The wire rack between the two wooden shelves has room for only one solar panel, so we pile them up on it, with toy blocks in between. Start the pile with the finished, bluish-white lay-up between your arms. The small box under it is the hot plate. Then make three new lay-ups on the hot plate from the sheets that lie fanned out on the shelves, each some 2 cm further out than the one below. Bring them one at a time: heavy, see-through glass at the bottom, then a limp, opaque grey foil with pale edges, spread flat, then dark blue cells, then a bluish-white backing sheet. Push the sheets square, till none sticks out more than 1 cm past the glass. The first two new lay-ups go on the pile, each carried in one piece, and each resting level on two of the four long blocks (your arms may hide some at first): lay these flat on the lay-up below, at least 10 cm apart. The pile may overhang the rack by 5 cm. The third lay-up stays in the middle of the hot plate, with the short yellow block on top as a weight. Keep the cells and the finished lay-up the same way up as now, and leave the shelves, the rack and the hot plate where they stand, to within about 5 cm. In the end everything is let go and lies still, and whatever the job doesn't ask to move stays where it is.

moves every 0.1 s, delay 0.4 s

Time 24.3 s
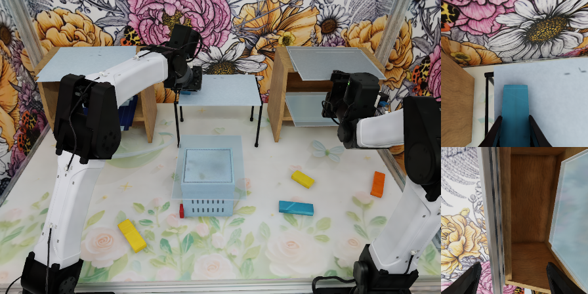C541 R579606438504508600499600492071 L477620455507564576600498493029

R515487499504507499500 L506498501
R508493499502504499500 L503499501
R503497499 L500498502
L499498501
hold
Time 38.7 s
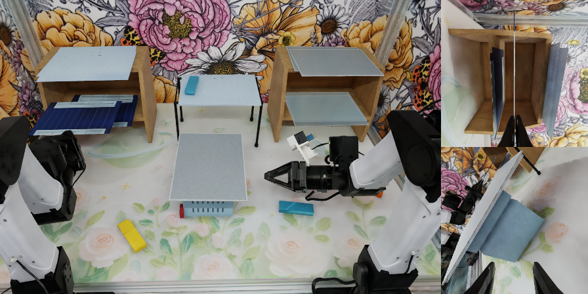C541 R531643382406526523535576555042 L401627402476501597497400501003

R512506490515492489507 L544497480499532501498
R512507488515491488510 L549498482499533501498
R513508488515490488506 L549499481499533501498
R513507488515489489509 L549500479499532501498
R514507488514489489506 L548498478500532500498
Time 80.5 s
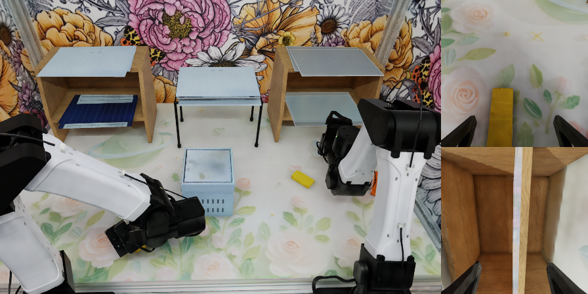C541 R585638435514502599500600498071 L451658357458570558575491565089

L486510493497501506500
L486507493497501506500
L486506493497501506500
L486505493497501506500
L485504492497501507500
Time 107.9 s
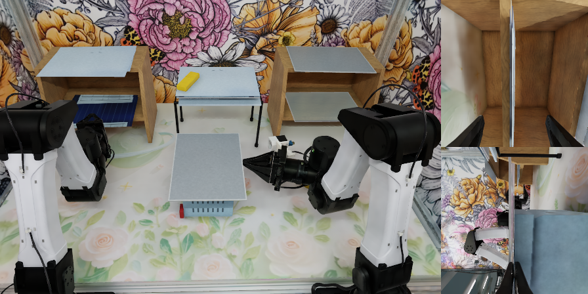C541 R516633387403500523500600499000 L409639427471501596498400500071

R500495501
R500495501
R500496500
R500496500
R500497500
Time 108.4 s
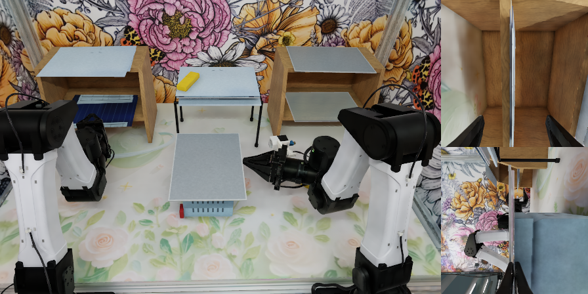C541 R517633388403500526500600499000 L409639427471501596498400500071

hold
hold
hold
hold
R514499498502502499514 L499500500500500500460
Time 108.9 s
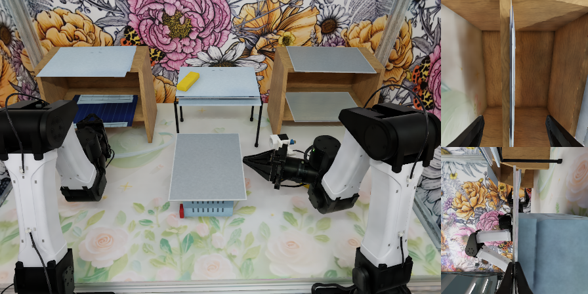C541 R517632389403500526500600500000 L409639427471501596498400500071

R528498496503504498506 L499500500500500500460
R538501497506509494506 L499500500500500500460
R543506500509514491500 L499500500500500500468
R538513501510516488507 L499500500500499500478
R535519502509517487505
R535521505508519486508
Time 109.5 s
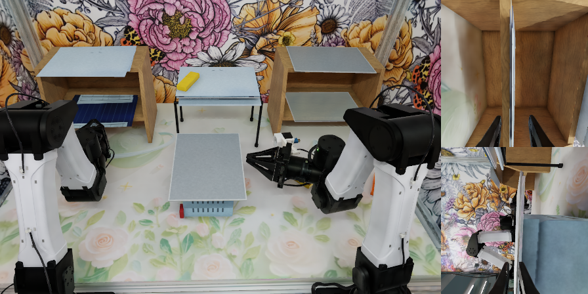C541 R521631389404499529500600503007 L409639427471501596498400500028

R536521507509520485505
R538519508509520484508
R539520508508520483506
R539520507507520482509 L498492490500501500498
R539521506506520481506 L496483480500502500498
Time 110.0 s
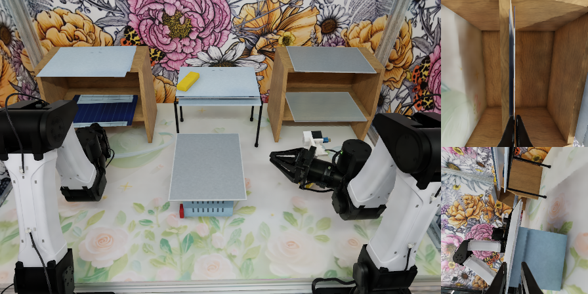C541 R535631390412504548513598517015 L409639427471501596498400500004

R536521504503519483509 L492478469500505500498
R534521503502517484507 L489476465501508500498
R531520502500515485500 L489481463501511500498
R531520502500514485506 L495488462499516500498
R531520501499514486506 L502490462499519500498
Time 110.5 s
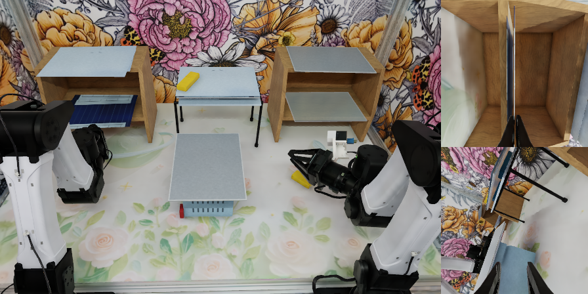C541 R548633393428509569536589526028 L408636423471502596498400501004

R529521500498514486500 L507491464499521500498
R533522499497516485506 L517492466499526500498
R537521499498517482506 L526494468499530500498
R542521500497519481510 L536497471498532500498
R544523499495519480507 L545499474498534500498
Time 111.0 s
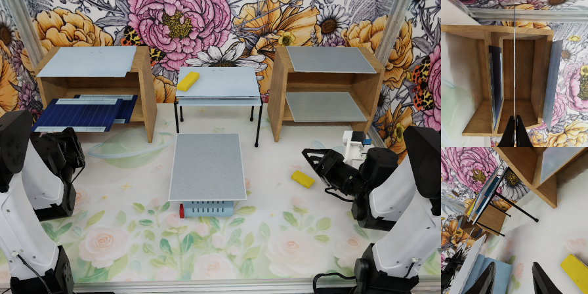C541 R558635396444515582555580523039 L401627406479499598498400499004

R544524498494519479509 L549501477497534500498
R545524498493519479506 L549502477497534500498
R545524497491519479510 L549503476497533499498
R546522497491519479507 L549503475497532499498
R548519497490519478510 L549503474497532499498
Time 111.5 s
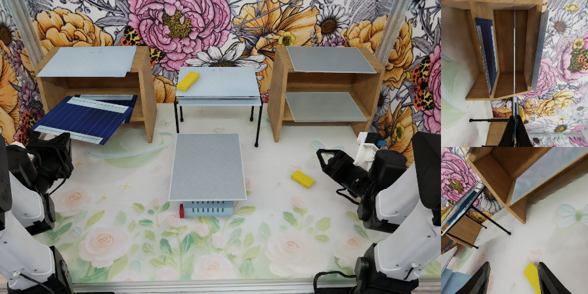C541 R571638398466521592574566512052 L407621394508497600499400497004

R549517498490519478507 L549502474497531499498
R550517498488519479510 L549502475498531499498
R550517498487518480507 L550503476498531499498
R550521497484518481510 L550504478498531500498
R549525495482518482507 L549503481499530500498
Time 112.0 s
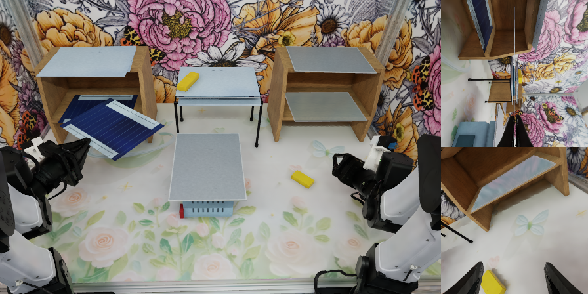C541 R586643398494531595589545491067 L423620387542498591498400498004

R548532493479518484510 L549502485500529500498
R548537492478518485507 L548500490501528501498
R535531492483513490500 L532496495503520501498
R525537492486510493500 L531496500504519501498
R518541492490507495500 L535499502504520501498
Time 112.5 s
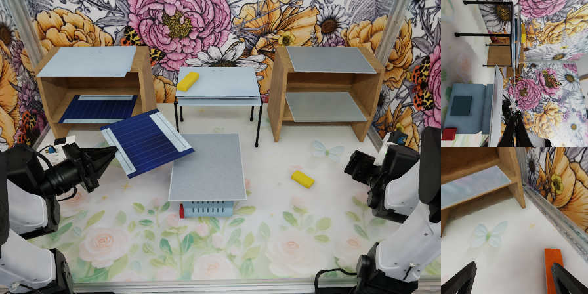C541 R602646401522539589593520468083 L442621381572499569497400502004

R514536494493505496500 L530500503503517501498
R511523496497504497500 L530504504503517501498
R510506499501503497500 L526508505504515501498
R508505499501502497500 L526511508503515501498
R506509497 L522509504504513500498
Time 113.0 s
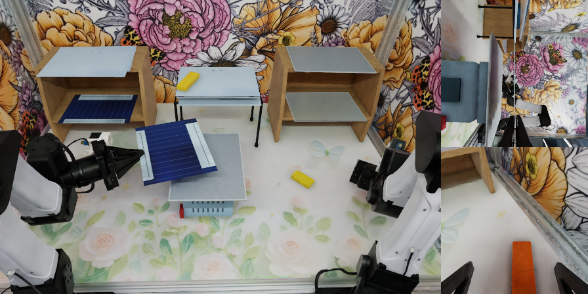C541 R612659400537551577589503455088 L457622380588500547497400504004

R505511496 L514508502505509500498
R504510495 L508510501505506500498
R504509495 L506511500504504500498
R504510495497502500500 L505510501504504500498
R504511494497502501500 L505508501504504500498
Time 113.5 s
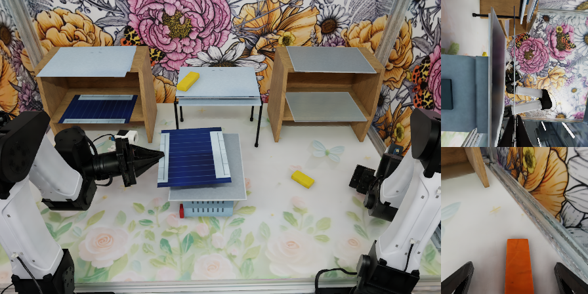C541 R613662401540549577589501454088 L467626383595500531498400506004

R503512494497502501500 L504508501504504500498
R503510495497502501500 L504508500503504500498
R502506497 L504509500503504500498
R501502498 L504507499502503500498
R500502498 L504504499502503500498
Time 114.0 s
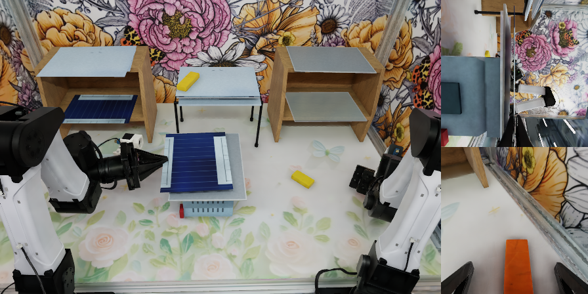C541 R614663401540549577588501453088 L468630383596500529498400504004

R500502499 L503503499502503500498
L503503500502503500498
L503503500
L503503500
L502503499
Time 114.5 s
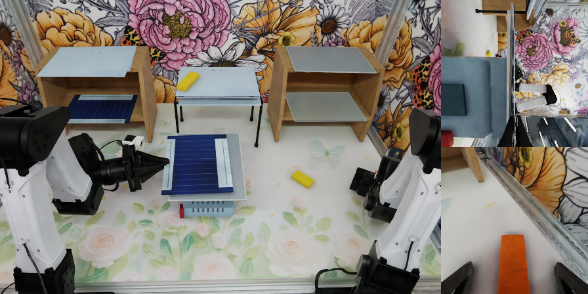C541 R614664400541551576588500452088 L469632383596499528498400503004

hold
hold
hold
hold
hold
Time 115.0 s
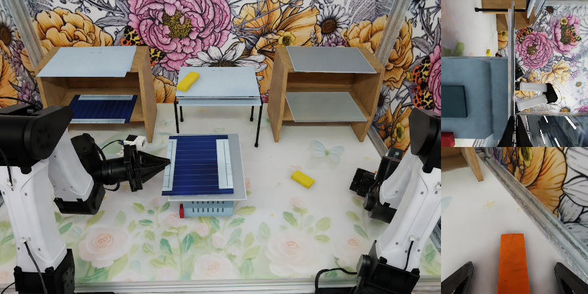C541 R614665400541551575588500452088 L470632384596499526498400503004

hold
hold
R499500500500499500460 L500500500500499500518
R499500501500498500460 L500499500500500500518
R499500501500499500460 L485500500500499500514
R498500501500498500466 L470501501
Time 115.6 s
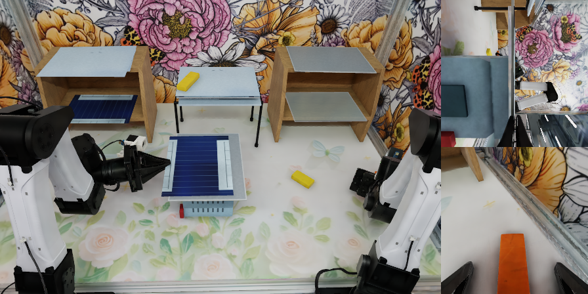C541 R614665400541551575588500452088 L470633383597499525499400502004

R498500502500498500475 L474500508500494500500
R498500502500498500487 L484499514500490500500
R498500501500499500488 L497499510500493500480
R499500501500499500488 L500499507500495500480
R494486503 L499500505500496500493
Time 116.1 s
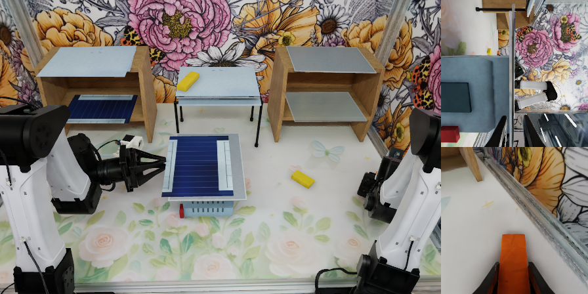C541 R615665400542551575587500451029 L465633384596499527499400502020

R490472505500498500490 L499500504500497500500
R481464508501497500490 L499500503
R473462514501496499490 L499500503
R468470515499496500490 L499500503
R478485508497499501490
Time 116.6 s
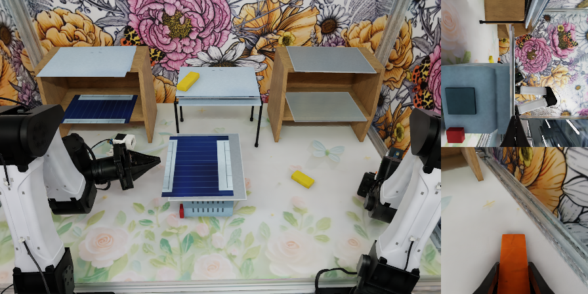C541 R614664399541551575588500452029 L463633386595499531499400501000

R480485506497500501490
R478482508498500501490
R470473513500498500490
R478474512
R479474510501500500490
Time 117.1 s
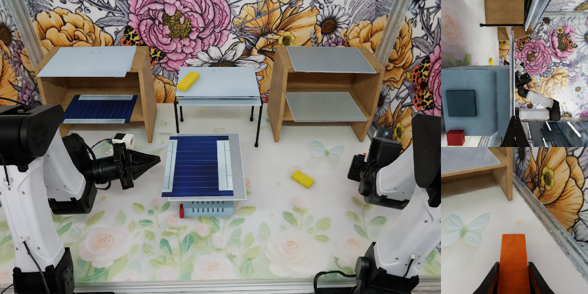C541 R603651404534549580592500461029 L463633387594499533499400501000

R478475509500500500490
R471470512501499500490
R478472510
R479472509502501500490
R478472508501500500490
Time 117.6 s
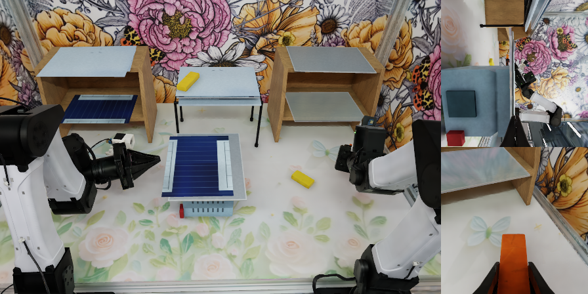C541 R592646408529550582594499467029 L463633387594499533499400501000

R471466511501499500490
R479469509
R479469508502500500490
R477471506501500500490
R470467508501498500490
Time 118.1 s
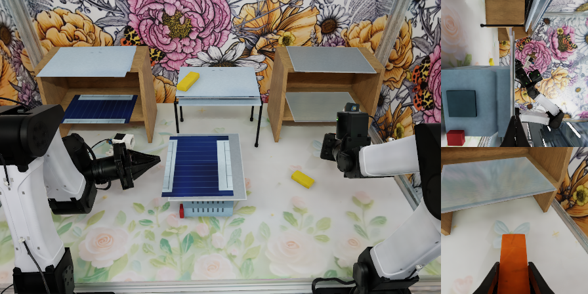C541 R580638413524550583596498473029 L463633387594499533499400501000

R477470507
R478471506502500501490
R477474505501500500490
R469470508501499500490
R477475507
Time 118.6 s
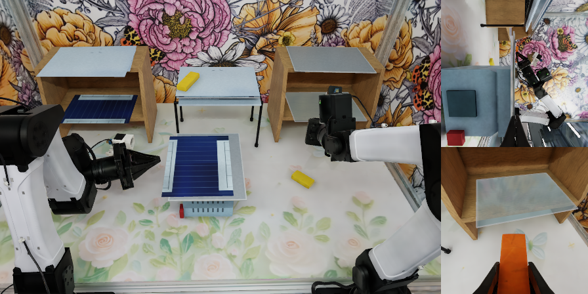C541 R568629417518549585598499480029 L463633387594499533499400502000

R478477508500500500490
R478477507499500499490
R471472511500499499490
R477475507
R480476508501500500490
